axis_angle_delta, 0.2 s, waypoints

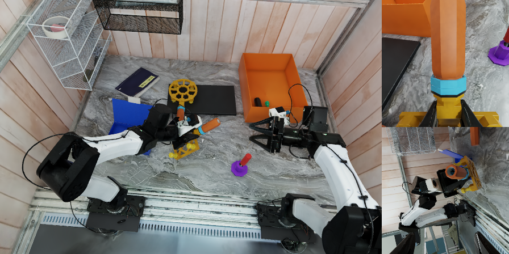R 212 -150 231, 21 95 -24, -14 -21 -97, 66. L 257 40 121, 34 -80 -50, -94 -33 -12, 22. Camera -186 33 894, 52 3 -85, 7 -100 1

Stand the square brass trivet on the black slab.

right position: -1.2 3.5 1.4; rotation: 0.64 0.60 -0.47 7.4; gripper: 6.6
left position: 0.5 -1.5 6.1; rotation: -0.22 -0.88 -0.43 25.8; gripper: 0.0
